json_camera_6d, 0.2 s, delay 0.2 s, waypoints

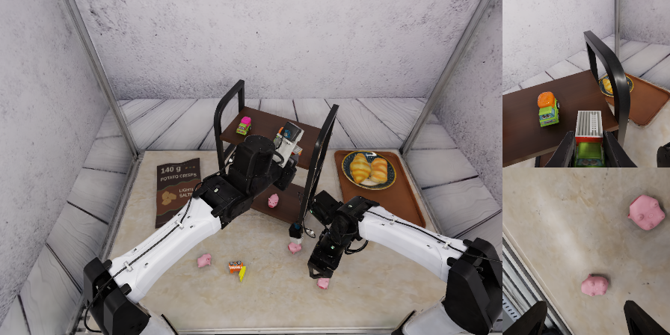R 189 271 818, -21 72 66, 49 -51 71, 74. L 94 -31 708, 58 -38 72, 76 58 -31, 24. Camera 893, 0 -67 -74
{"right": {"position": [0.189, 0.271, 0.818], "rotation": [-0.848, -0.473, 0.240, 0.485, -0.509, 0.711], "gripper": 0.074}, "left": {"position": [0.094, -0.031, 0.708], "rotation": [0.296, -0.723, -0.624, 0.756, 0.577, -0.310], "gripper": 0.024}}

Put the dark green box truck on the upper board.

{"right": {"position": [0.218, 0.300, 0.835], "rotation": [-0.904, -0.313, 0.292, 0.427, -0.600, 0.677], "gripper": 0.074}, "left": {"position": [0.115, -0.072, 0.749], "rotation": [0.090, -0.792, -0.604, 0.896, 0.329, -0.298], "gripper": 0.013}}
